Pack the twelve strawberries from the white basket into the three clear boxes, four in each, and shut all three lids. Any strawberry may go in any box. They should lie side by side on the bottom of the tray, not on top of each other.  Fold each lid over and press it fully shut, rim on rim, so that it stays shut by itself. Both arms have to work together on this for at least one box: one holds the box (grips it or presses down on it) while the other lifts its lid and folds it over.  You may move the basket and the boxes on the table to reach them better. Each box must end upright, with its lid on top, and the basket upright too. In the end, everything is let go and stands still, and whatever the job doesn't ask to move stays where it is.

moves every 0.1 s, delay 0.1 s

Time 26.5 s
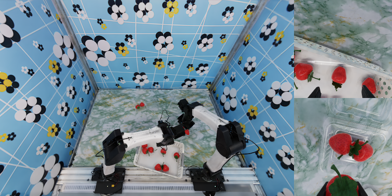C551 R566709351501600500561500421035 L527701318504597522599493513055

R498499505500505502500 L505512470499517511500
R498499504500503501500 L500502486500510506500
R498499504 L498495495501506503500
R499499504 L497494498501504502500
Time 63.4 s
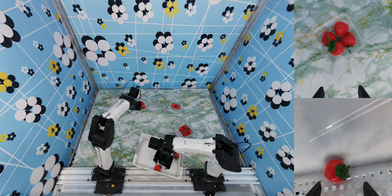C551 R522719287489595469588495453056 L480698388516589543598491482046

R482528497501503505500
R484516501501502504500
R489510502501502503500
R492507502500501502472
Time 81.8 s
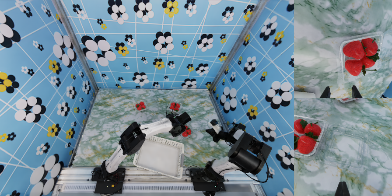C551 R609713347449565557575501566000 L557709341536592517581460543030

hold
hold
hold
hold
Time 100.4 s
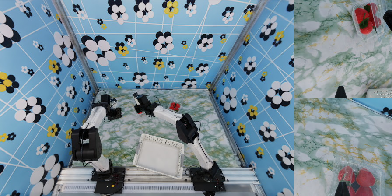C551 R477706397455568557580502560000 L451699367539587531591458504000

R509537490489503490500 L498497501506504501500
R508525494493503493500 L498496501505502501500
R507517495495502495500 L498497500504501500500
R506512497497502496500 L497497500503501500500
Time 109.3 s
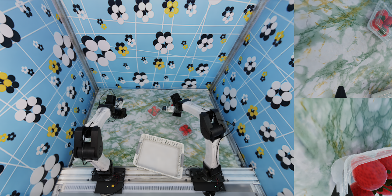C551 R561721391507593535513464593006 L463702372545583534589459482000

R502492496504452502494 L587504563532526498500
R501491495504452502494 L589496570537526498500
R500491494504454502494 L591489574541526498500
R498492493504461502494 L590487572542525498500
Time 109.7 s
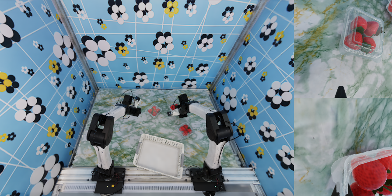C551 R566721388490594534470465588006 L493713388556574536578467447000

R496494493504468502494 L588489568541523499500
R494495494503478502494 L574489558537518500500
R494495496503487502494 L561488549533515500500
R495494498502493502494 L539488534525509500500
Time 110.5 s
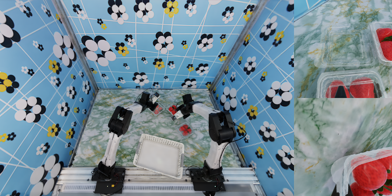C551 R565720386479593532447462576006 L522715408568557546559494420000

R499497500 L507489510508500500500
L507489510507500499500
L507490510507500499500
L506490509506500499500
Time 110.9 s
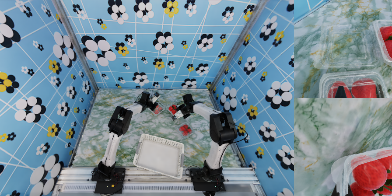C551 R565719387478592533447461575006 L523714409568557547560495420000

L505493505505501500500
L503496502
L502499500
hold
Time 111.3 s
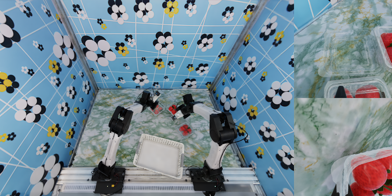C551 R565719387478592533447461575006 L524712411568554549559499419000

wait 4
R501496500 L500499497
R501491500 L500497495
R500478500 L500493490499501499500
R500464500 L499489484499501498500
R499456499 L498486479499502497500
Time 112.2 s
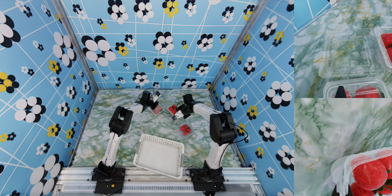C551 R565717386478592532447462576006 L524713411568554549559499419000

R498455496 L498478477500502497500
R497469485 L500470482502502496500
R495483478 L502471486502502496500
R496493480497500499494 L502475490501502496500
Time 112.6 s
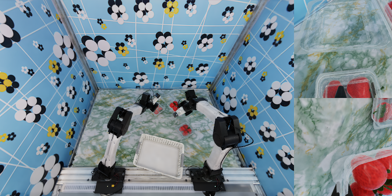C551 R565705386478591535448458574006 L523712406568555548558499419000

R496500482496500499494 L501481491500502496500
R497502489497501499494 L500483492500501497500
R499502492 L500483492500501497500
R499500495 L499483492500501497500
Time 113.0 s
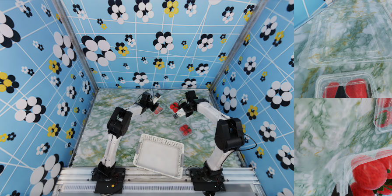C551 R564704381477592533447460575006 L524711406569554548558499418000

R498498496 L499483492500501497500
R498498497 L500484494500501497500
R498498497 L501488497
R499498497 L500496498
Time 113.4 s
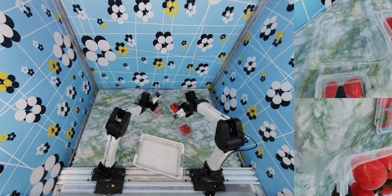C551 R564704381478592533448460575006 L524706404571552548557498418000

R500499498 L499503499
L499505499
L500504499
L500503500
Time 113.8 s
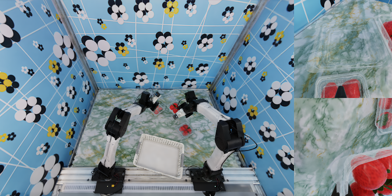C551 R564704380478592533448461576006 L524706404571552547557497418000

L499503500
L499503500
L500503500
L500503500
L500503500
L499503500
L500503500
L500503500
L500502500
L499502501
L499502501
L500502500
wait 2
L502507502500499500500
L505513503500498500500
L508517506500497500500
L511523508500496499500
L512517517501496497500
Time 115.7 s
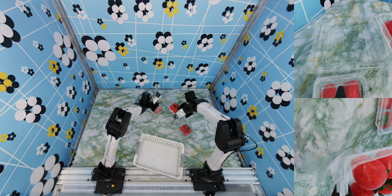C551 R564704380479592532448461576006 L525708404571552547557497418000

L513506526504497495500
R500500501 L512489530506497493500
R500501501 L513477529508498492500
R500508501 L512472520508498492500
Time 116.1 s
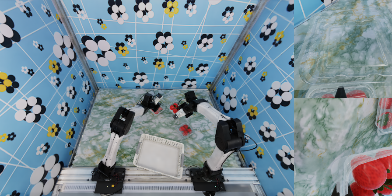C551 R564704380479592532448461576006 L529713408571550548558496419000

R500516501 L511473514508499492500
R500529501 L516481505507499492500
R501543498 L521484500506500491500
R501551496 L527487493505500493500
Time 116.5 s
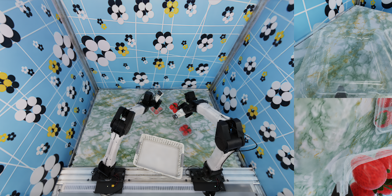C551 R564706381478591535448459575006 L531707411574543552559497419000

R500553497497499499494 L532493486503499496500
R500545498 L533494480
R500536500 L531492477499498500500
R500525500 L524488480
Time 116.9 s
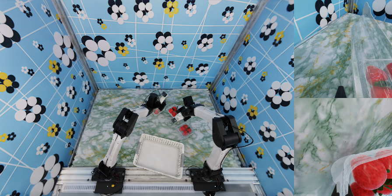C551 R564718380479592533448461576006 L542705405576539551557496418000

R500520498 L518483484500496501500
R500517496498499500523 L509482491500496500500
R501517494497499500523 L502480497501496500500
R501517492496499500518 L497481502502497499500
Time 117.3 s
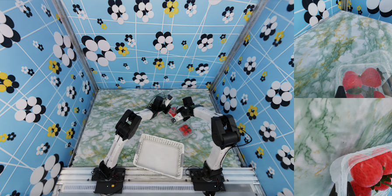C551 R564719382478591536448458575019 L550706399576541550557496418000

R501517491496499499500 L496482503502497499500
R504505488496500499500 L496483503502497499500
R506489486497500500500 L496483503502497499500
R510465483 L497484503
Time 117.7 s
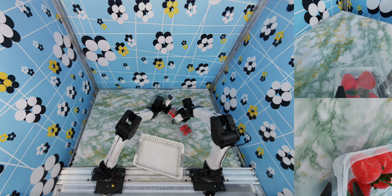C551 R564722380479592533448461576028 L550704399575541552558496419000

R514444479 L499488502
R519441474499506503500 L502497497498500502500
R524449471497511504500 L506504491496500505500
R534465460493524509500 L515508481492500510500
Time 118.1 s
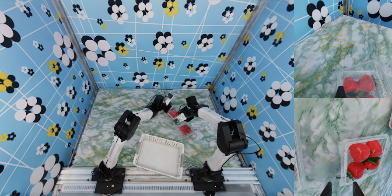C551 R569707375478591535450458576028 L549702399574542552559496419000

R542477448489535513500 L522506474491500513500
R549483436486543517532 L530507468489501516500
R550482434485548519532 L529515467487501519500
R539484445488541517516 L520530473485499521500
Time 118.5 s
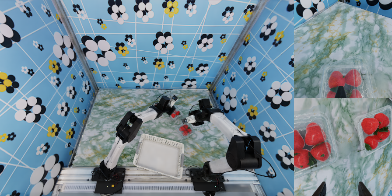C551 R582702361480592535482462591051 L556702391569554548559497419000

R528489455489534515500 L512551478482498524500
R512496470491520511500 L502570483482498523500
R502499480493511508500 L494578486483498521500
R497499488496505505500 L490565489487498516500
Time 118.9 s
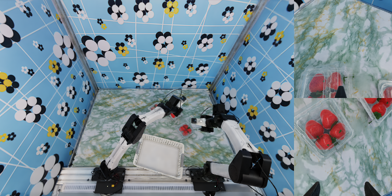C551 R593698351480592534516469594060 L564704385561567542558497419000

R496498491498503503500 L495544493492499510500
R497498493499503502500 L499526497496500506500
R498497494499503502500 L502519500498500503500
R498496495 L503519500498500503500
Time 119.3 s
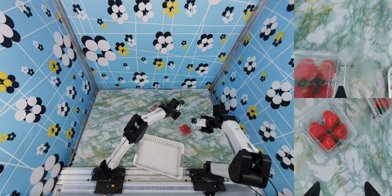C551 R593699349479592533520471594060 L561712383554575538560497420000

R499497497 L503521499498500503500
R499499498 L503521499498501503500
L501520499498500503500
L500515498
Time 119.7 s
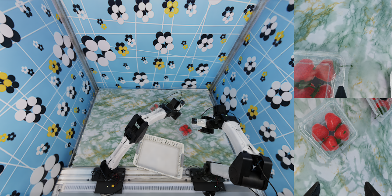C551 R592698348478592533521472594060 L561714384553576537560497420000

L500508498
L500502500
L501498501
L501498500
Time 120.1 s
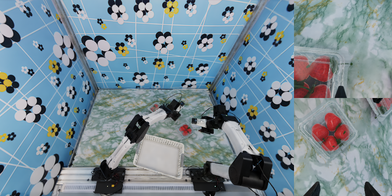C551 R592698348478592533521472593060 L561718383551578536560497420000

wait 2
L501493500
L500487500
L500479500
L499474501
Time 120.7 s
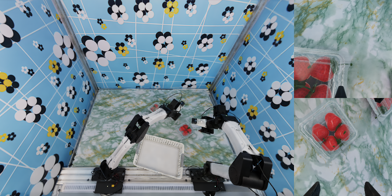C551 R592698348478592533521472594060 L561716383551578536560497420000

L493477506
L487482511
L485490510
L484492512501502500500
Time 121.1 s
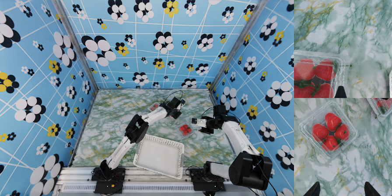C551 R592698348478592533521472594060 L561713384551578536561497421000

L489497509501505499500
L495503503501509499500
L498508499501511499500
L500513498501512499500
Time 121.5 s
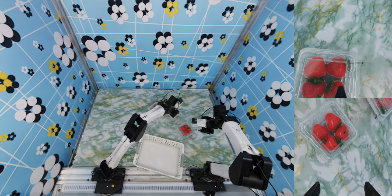C551 R592698348478592533521472594060 L557713387551578536559498420000

L500513499500510499500
L499511500500508499500
L499510500500506499500
L499507500500504499500
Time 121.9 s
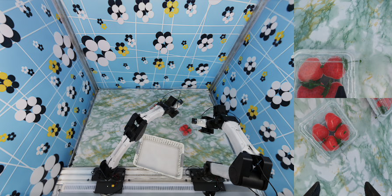C551 R592698348478592533521472594060 L558715387554578533553499415000

L498508500500503499500
L498508500
L498508500
L497507499
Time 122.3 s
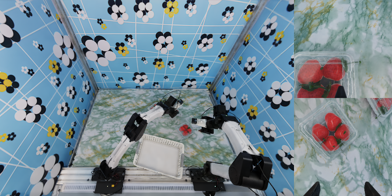C551 R592698348478592533521472594060 L558715387556576533551499414000

L496507498
L496507498
L495507497498500502500
L495507497498499503500
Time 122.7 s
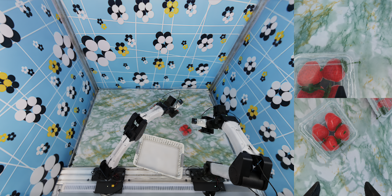C551 R592698348478592533521472594060 L559715388558575532550499413000

L495507497498499503500
L495498496497499503500
L494489496497499503500
L494466496498499503500
